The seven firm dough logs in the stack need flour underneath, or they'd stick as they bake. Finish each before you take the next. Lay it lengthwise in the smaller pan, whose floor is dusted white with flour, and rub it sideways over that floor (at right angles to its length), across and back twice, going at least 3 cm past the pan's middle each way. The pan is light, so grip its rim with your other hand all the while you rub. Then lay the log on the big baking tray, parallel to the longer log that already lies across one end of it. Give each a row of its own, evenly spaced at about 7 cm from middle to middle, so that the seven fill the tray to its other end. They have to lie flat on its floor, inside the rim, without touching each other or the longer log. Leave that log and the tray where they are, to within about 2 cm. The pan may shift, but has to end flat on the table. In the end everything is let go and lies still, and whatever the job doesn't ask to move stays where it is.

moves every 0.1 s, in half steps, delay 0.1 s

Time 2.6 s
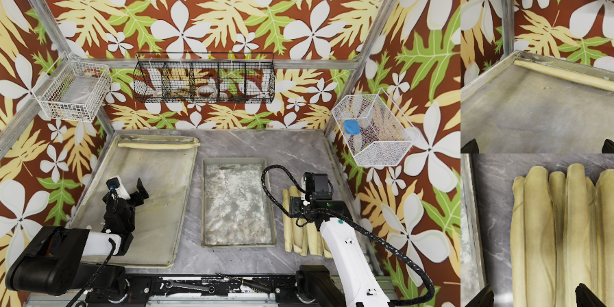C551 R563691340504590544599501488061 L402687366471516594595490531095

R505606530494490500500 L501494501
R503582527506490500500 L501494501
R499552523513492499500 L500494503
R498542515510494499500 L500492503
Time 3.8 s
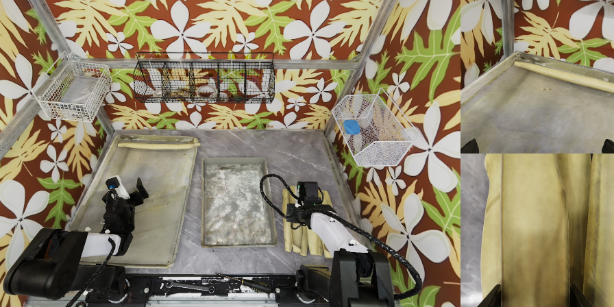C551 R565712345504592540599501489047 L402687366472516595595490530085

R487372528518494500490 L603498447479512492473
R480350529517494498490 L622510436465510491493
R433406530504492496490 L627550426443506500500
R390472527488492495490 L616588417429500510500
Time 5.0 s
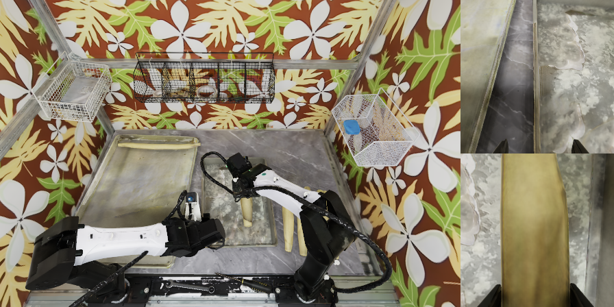C551 R513699364501592538600496506047 L475692334502568574600492505050

R394502547510504491490 L481568466481494517500
R425502533508504490490 L473542482489494515500
R469496517505504490490 L472522490494496511500
R495494510505504490490 L472520493496498514500
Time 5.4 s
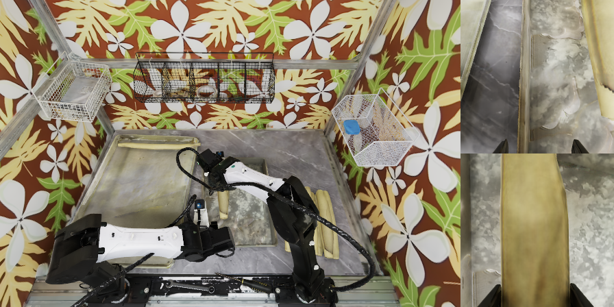C551 R493701372501592540600496507047 L478699330500574567600494507050

R510492505505504490490 L472518493496498514500
R508492503506504492490 L472518493496498514500
R505492506507502493490 L473516494498498513500
R502492509507502493490 L480514496499500511500
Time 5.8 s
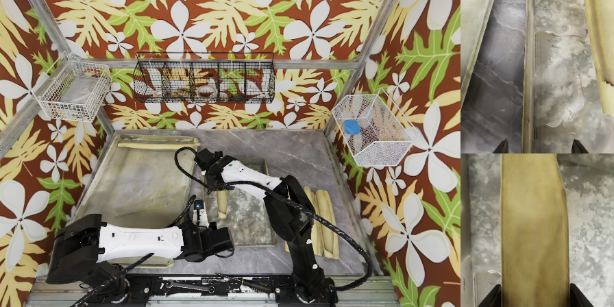C551 R493701372504592539600494505047 L477699329498575566600496508050

R501492507507500496490 L489508499500500508500
R500494506506500497490 L496502501
hold
L503496503
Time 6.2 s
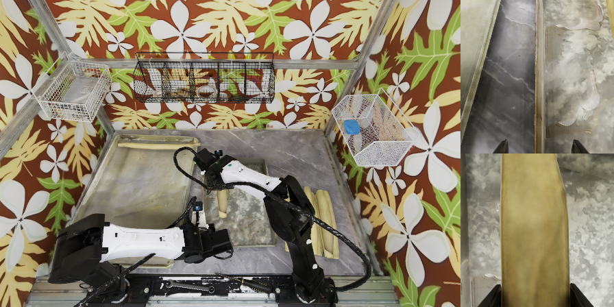C551 R494700373506591541600491505047 L474701328494575565600500508050

L503496503
L504496502
L504496502
L504496502
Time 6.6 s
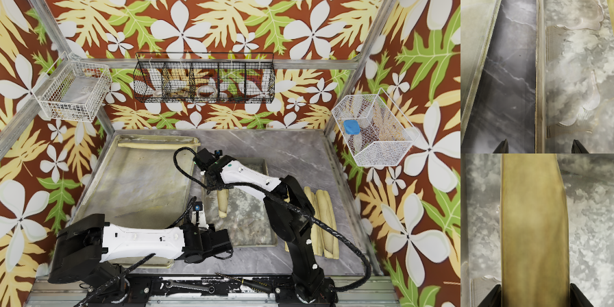C551 R493700373506590542600491505047 L474701328494575565600501508050

L504496502
L503496503
L504496502
R502502496 L504496502
R497538494496500496490 L504528496500502503500
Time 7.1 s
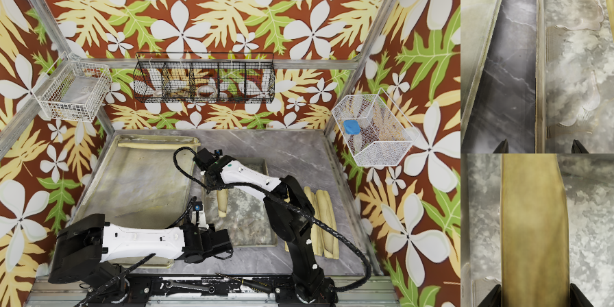C551 R493700373506590543600492504047 L474701329494575566600501508050

R495572494493500493490 L503560489498502507500
R496590493493500493490 L501580489
R500596494495502494490 L495582491
R503578497 L497560497
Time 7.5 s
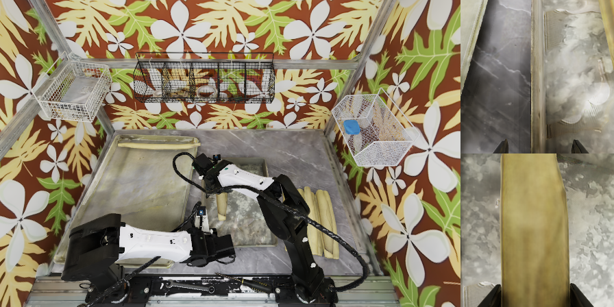C551 R493709372508591540599489506047 L474709327491575565600506507050

R500558506 L503544500500498492500
R495540510504502504490 L504526502500498492460
R498536507 L497522497499500496460
R500536503 L489520494496500501471
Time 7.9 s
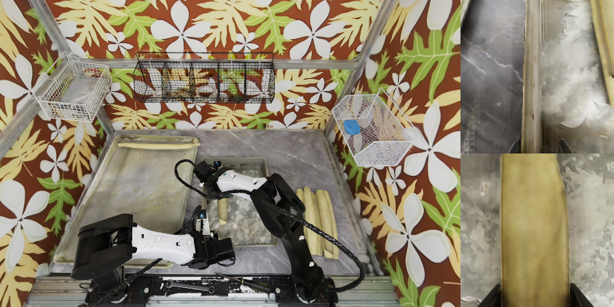C551 R493716372509591541599488505047 L475714328492574567600503508020

R499540501 L496522490494502500490
R499544501 L496528490494502500491
R499550501 L499534490493502501491
R532530503497504505490 L506530492493504498491
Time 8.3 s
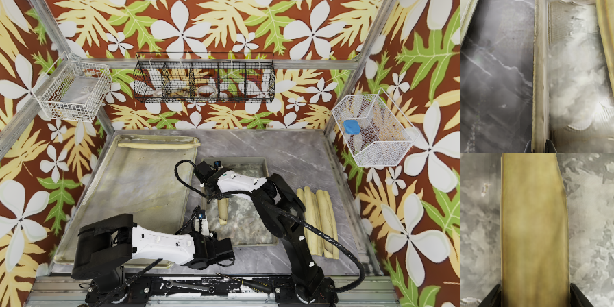C551 R493716372509591542599488506047 L475714328492573568600503509010

R566510505495504510490 L516524494493504498491
R603512501491502508490 L524520494493504495491
R639514502486502502490 L527516494495504497491
R646516498483500496490 L512516492491506502492
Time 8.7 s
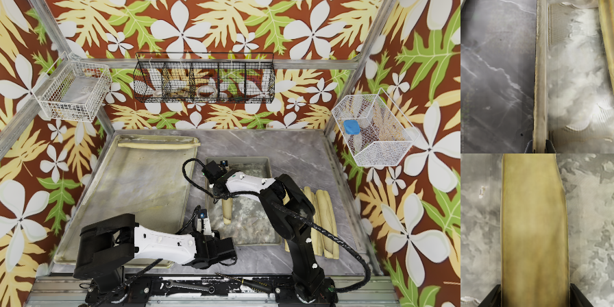C551 R500716373504590543600494504047 L479714329497572569599496509009

R640516495483498493490 L495514488492504510492
R607516490485498492490 L485514489491504511492
R577516487483496493490 L482516489491504514493
R492520491484496491490 L478516490492502515493
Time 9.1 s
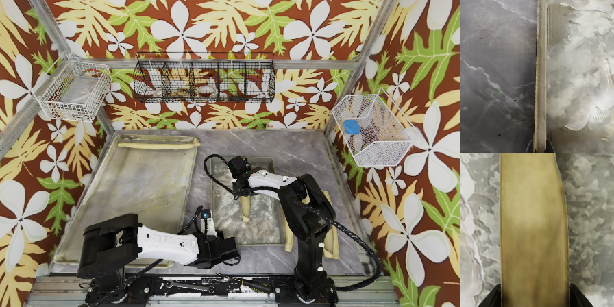C551 R517716375503592540600495503047 L483714329500572569599492508008

R422526494482498492490 L477516489492502515493
R377526492483500493490 L477516489492502515493
R348526483483500499490 L477516489491504516493
R351526469481500506490 L481514488491506516493
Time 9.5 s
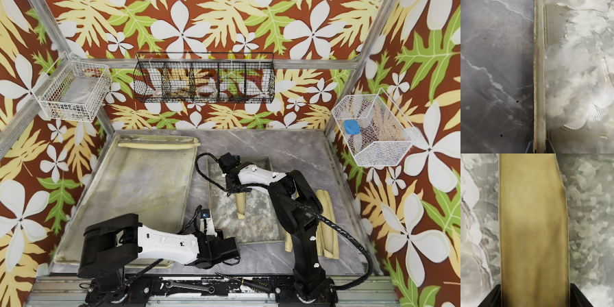C551 R509716378510592538599487504047 L482714330499572569599491511008

R360526464480502510490 L484514488491508516493
R401526465478504509490 L486514488491510516493
R434528465477506507490 L488514489492510515493
R525520462478504506490 L486514491492510515493
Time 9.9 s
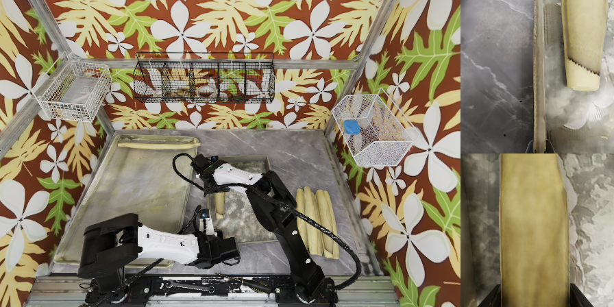C551 R489716377509592538599488504047 L481714330498572569599492512008

R597512458477500504490 L486512491492510515493
R644514459476498503490 L488512489492508515493
R669514469475498499490 L486512491492506512493
R660516483478500496490 L481512493495502512493
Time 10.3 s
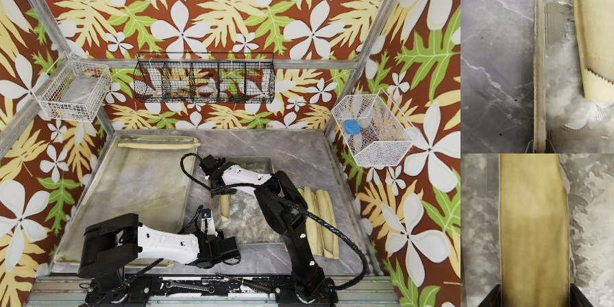C551 R499716374505594535600494504047 L483714329499573568599494508009

R644516486480498496490 L476512494495498510492
R607514484483496493490 L475512493497498508492
R582516480483496493490 L473512494497496508492
R496522487485496492490 L473512494497496508492
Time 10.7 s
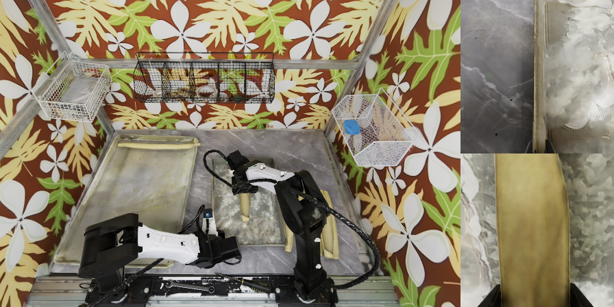C551 R517716375504595530600495503047 L483714329500573568600494506009

R427528490482498492490 L473512494497496508492
R382526488482502492490 L473512494497496508492
R349526482485500498490 L476510494498496507492
R347526471485502508490 L482510495497498505492
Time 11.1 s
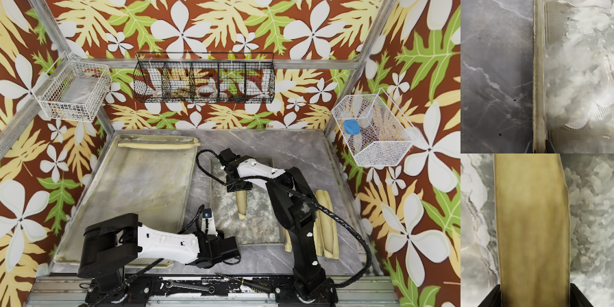C551 R510716377512595528599487504047 L482714329499573568600495507009

R355526464482504510490 L486512494497498505492
R394528463480506510490 L488512495497500505492
R428528465477506510490 L490512495
R477512462484504509490 L492512494
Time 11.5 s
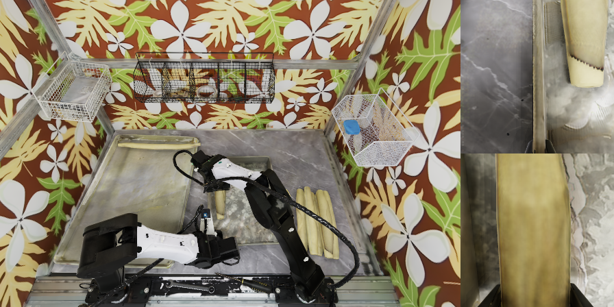C551 R490716377511595529599487504047 L481714329497573568600496508009

R505496458491500508490 L493512495
R508498458491498508523 L496500496497500500492
R505502461488496505523 L499490496
R499500472490498504520 L499482496499500496492
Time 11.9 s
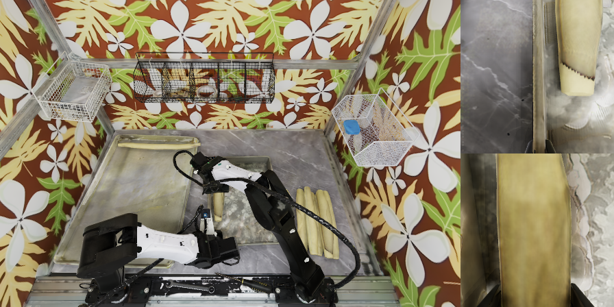C551 R490716375510595529599489502057 L481714329497573568600497508009

R490506477490496507500 L503474497499500493492
R482458486492496510500 L504472499499500493540
R476408494498498513500 L507472499499500493540
R496364490499498511500 L520452504504496483527
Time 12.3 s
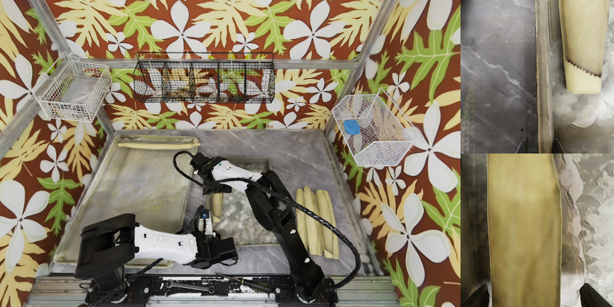C551 R489714374509595529599490503067 L477714328493575566600505505034

R521342478500500508500 L541436509507492469500
R591390440494502503484 L543410512509490465500
R648446413490504495484 L547384517513488461500
R681492402490506495490 L568364555515486454522
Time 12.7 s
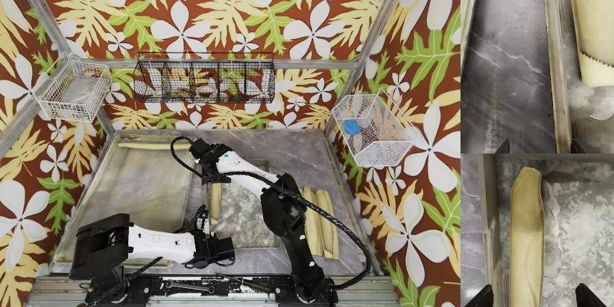C551 R492694372503594534600496502057 L472712325487579560599517500047

R675500423497506500500 L584356591514484450522
R656492440508504506500 L601386643507484451512
R645488445511502509500 L607416678502484455500
R590490465508498509500 L596442642508488458500
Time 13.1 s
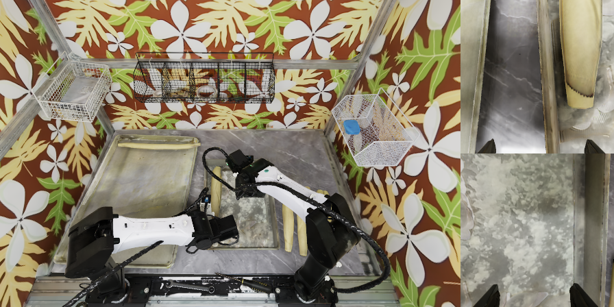C551 R523692357508594534600493496052 L476701334486584552599517500069

R538496485503494506500 L583450592518490460500
R497506500496490504500 L572440553528490456500
R492516494491492502500 L577432552535486452500
R493518490491494502500 L578430559538482450500
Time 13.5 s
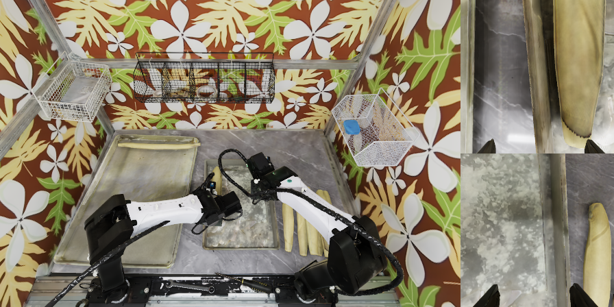C551 R532689356507592540600495494052 L477703341483589543598521496069

R495518488491494502500 L575428562539480451500
R496516490490496501500 L573430561539482451500
R499514490492498500500 L564438556535482455500
R502508493 L551452545530484462500
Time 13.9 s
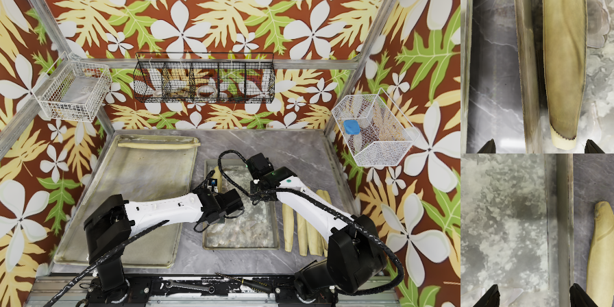C551 R531691355505593538600496496052 L480699344488587547599515498069

R503502495 L543468536523486469500
R504500496 L535482527515490475500
R503498497 L530490519510496481500
L525494513506498486500
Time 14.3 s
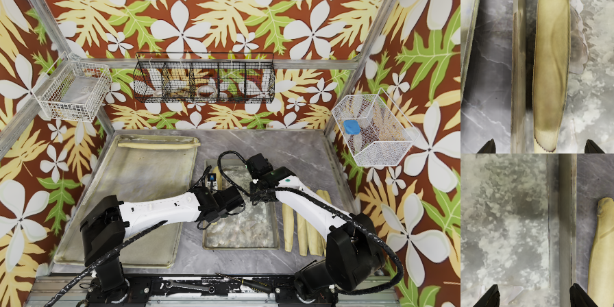C551 R531692355505593536600496497052 L484695348493584554600505505069

L518496508503500492500
L510498505
L504500502
R500496503
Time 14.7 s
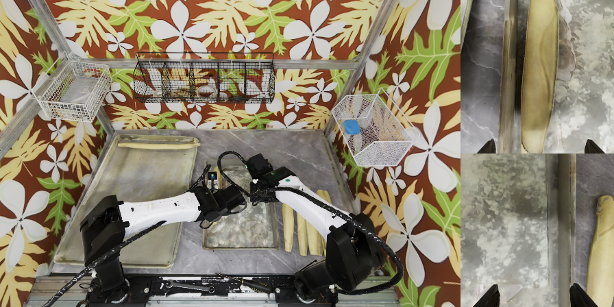C551 R531692354505594535600496497052 L486694349497582556600499506069

R500498503 L499504499
R500496503 L499504499
R500496503 L499504499
R500496503 L499504499
L499504499
L497504497
L497504497
L497504497
R552494483505502503500 L512500549489502502500
R604490463511506503500 L526494598480504502500
R646488441514506504500 L531496615477504502500
